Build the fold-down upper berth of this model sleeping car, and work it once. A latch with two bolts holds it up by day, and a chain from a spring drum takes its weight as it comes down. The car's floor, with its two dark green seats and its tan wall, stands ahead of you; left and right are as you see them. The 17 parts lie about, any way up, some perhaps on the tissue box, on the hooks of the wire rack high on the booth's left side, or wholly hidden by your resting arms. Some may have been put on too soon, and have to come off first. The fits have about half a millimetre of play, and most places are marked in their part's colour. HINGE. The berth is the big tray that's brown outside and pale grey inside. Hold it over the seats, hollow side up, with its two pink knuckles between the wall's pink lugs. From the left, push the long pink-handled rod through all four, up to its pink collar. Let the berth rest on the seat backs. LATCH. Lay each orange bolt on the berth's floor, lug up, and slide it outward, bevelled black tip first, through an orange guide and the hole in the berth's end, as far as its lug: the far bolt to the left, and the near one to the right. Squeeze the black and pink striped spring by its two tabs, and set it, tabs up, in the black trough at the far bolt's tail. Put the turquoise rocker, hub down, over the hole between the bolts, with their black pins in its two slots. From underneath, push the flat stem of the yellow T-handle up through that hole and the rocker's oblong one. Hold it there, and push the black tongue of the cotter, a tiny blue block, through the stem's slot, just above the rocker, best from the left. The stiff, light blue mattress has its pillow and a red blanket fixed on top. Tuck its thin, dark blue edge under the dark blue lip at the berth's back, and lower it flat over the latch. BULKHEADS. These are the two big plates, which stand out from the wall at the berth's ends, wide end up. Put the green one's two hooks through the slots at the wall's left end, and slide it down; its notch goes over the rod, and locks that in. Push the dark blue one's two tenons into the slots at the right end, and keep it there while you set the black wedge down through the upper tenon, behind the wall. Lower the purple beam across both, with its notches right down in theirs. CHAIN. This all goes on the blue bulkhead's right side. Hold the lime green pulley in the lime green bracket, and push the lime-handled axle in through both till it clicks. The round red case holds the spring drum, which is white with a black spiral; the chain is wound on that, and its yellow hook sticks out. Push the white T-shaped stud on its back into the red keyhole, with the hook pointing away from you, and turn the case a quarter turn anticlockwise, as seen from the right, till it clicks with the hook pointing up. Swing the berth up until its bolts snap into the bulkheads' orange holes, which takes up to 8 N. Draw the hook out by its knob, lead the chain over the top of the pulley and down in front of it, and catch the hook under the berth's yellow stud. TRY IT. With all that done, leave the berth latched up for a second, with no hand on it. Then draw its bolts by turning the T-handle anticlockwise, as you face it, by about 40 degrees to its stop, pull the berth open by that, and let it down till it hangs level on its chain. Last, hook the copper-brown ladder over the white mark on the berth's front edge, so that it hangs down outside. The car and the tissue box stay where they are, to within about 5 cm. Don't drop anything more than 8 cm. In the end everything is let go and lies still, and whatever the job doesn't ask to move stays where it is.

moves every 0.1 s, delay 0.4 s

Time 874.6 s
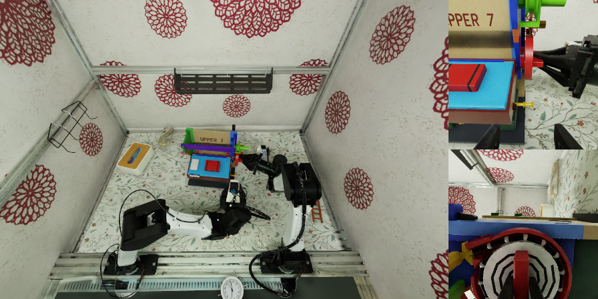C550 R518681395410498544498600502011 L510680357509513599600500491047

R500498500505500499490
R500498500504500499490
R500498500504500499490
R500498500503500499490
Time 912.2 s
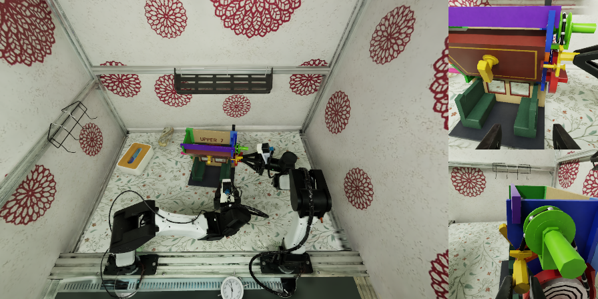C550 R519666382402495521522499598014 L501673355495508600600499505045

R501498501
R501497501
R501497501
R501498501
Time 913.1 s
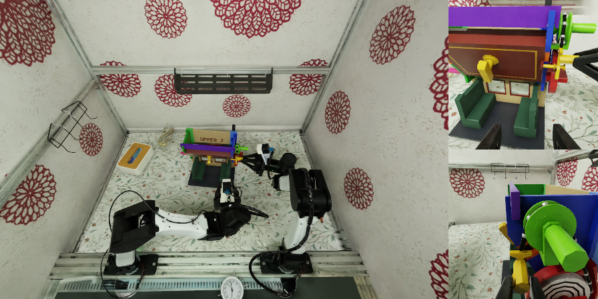C550 R519667381403495523523501597014 L501673355495508600600499505045

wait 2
R500498500503500499500
R500498501505501498500
R500498502507502498500
R500499502508502497500
R500500503507501498500
R500501504506501498500
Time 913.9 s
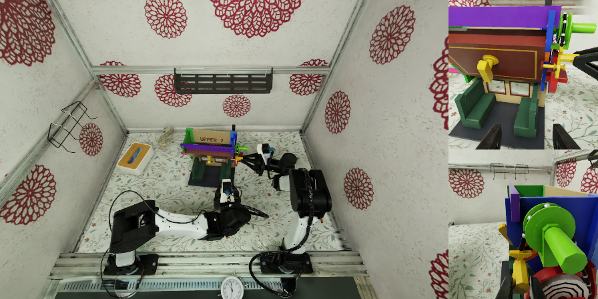C550 R519666382403495523523500597014 L501673355495508600600499505045

R500501505504500499500
R500500505
R500499505
R500499505
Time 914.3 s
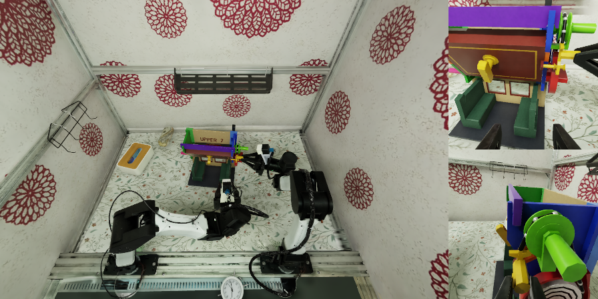C550 R519665382403495525525493597014 L501673355495508600600499505045

R500498505499500500500
R500497505497500500500
R500496505496500500500
R500494504495499500500
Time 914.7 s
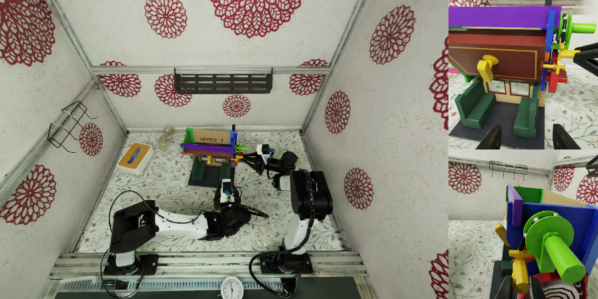C550 R519665382403495525525491596014 L501673355495508600600499505045

R500493504495499500500
R500493504495499500500
R500492503494499501500
R500492503494499501500
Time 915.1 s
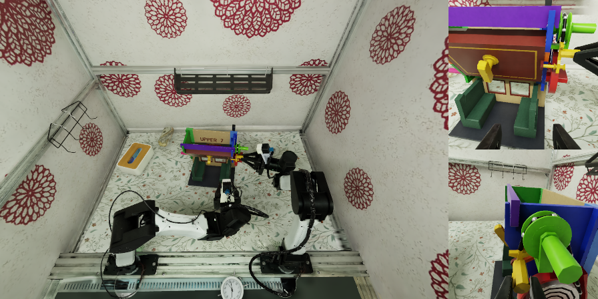C550 R519665383403495525525494597014 L501673355495508600600499505045

R500494502494499501500
R500495501495499501500
R500496501497499500500
R500495501
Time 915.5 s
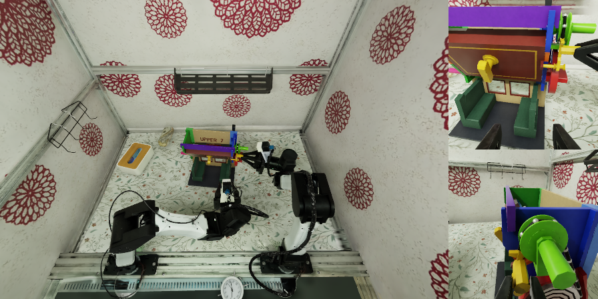C550 R519664383403496525526499597014 L501673355495508600600499505045

R500495501
R500495501
R500495500
R500496500
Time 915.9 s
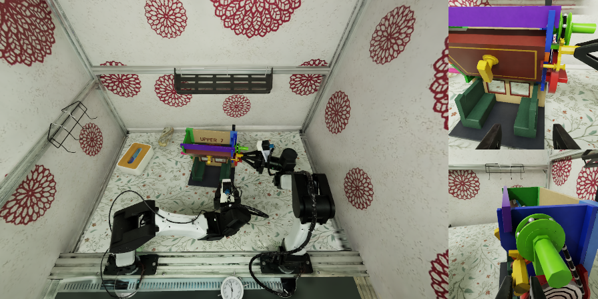C550 R519664383404497526526504596014 L501673355495508600600499505045

R500496500
R500496499
R500497499
R499497499
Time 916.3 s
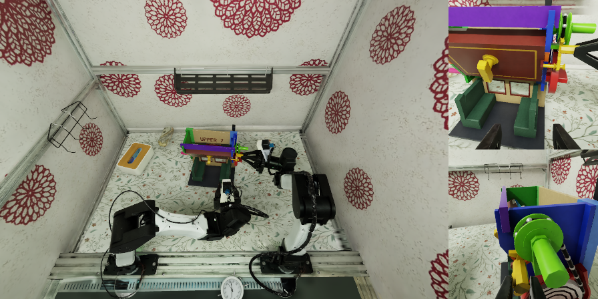C550 R519664383404497526526506596014 L501673355495508600600499505045

R499497499
R499497499
R500497499
R499498499
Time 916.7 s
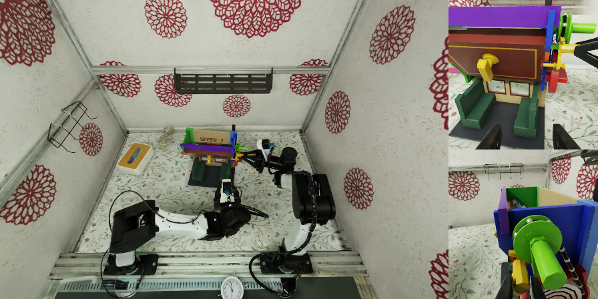C550 R519663384403497526526506596014 L501673355495508600600499505045

R499498499
R499498499
R500498499
R500498499
R500498499
R500498499
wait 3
R500500500
R500502501500500500500
R500502501500500500514
R500502501500500500512
R500503501498500500507
R500507501496500500500
R500507501496500500500
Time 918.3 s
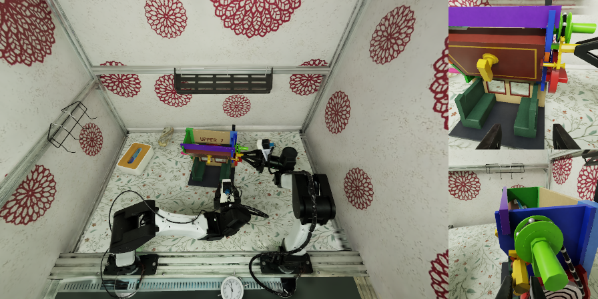C550 R519663383403497525525505597016 L501673355495508600600499505045

R500507501496500500500
R511507499496505501500
R520506498496508502500
R525506496496510502500
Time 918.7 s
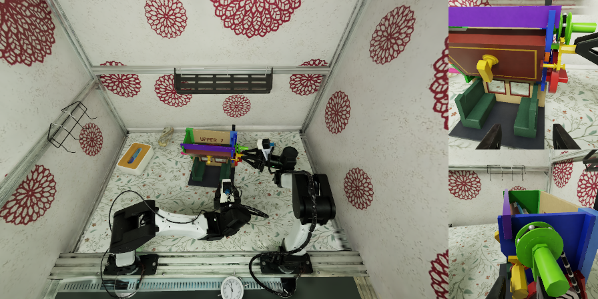C550 R519662383403497525525502597026 L501673355495508600600499505045

R518503497497508502500
R513501497498507502500
R511501497498507502500
R513503497497507502500
R512502498497507502500
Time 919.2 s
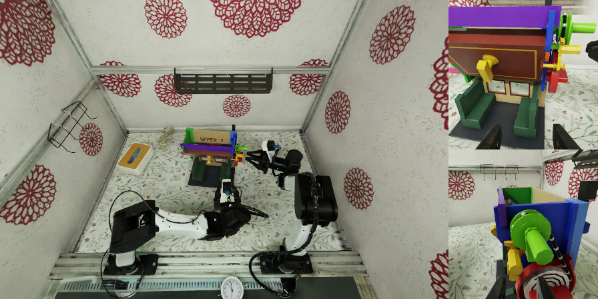C550 R525663383405497531531503595026 L501673355495508600600499505045

R511502499497506502500
R510503499496506502500
R510504498496506502500
R509504498496506502500
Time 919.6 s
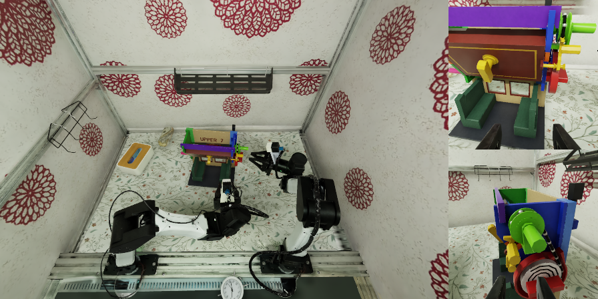C550 R529663382407496536536502593026 L501673355495508600600499505045

R506504499496504502500
R503504500496503502500
R502504500496503502500
R501505500496502502500
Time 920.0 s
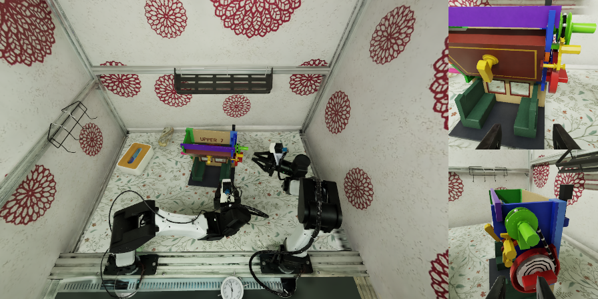C550 R532662382408495540540502592026 L501673355495508600600499505045

R501505500496502502500
R501505500496502502500
R501505500497502502500
R501503501498502501500
R501502501
